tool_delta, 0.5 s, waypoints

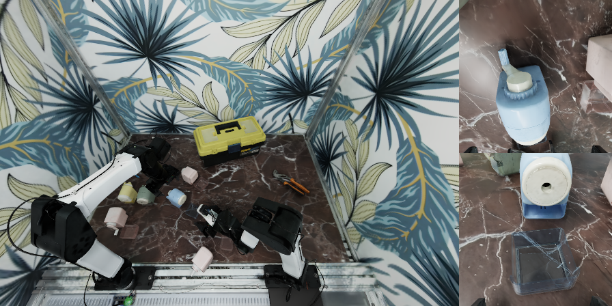R -111 775 258, -80 39 46, 49 0 87, 75. L -244 665 348, 14 99 6, 59 -13 80, 79. Camera 801, 1 78 62, 100 -1 0

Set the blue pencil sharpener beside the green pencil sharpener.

R500500500500500500501 L499490507514497485501
